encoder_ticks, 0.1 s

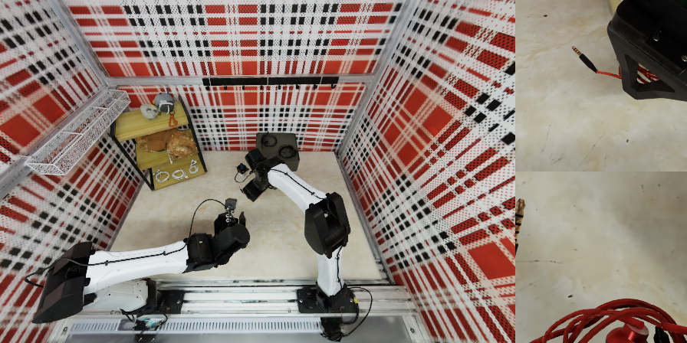R joints 32 114 100 -57 -4 -16, 386 -53 128, 24 23 -94, 74 -67 2, 67. L joints -68 84 50 -10 -51 -35, 255 16 175, 89 -14 -43, -16 -99 -2, 41. Camera -51 -69 794, 64 0 -77, -1 -100 -1
2413,3345,3183,1403,2003,1861,67,1272,3001,2620,1938,1464,1646,41

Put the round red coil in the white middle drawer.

2369,3278,3132,1357,1963,1763,27,1272,3001,2620,1938,1464,1646,40
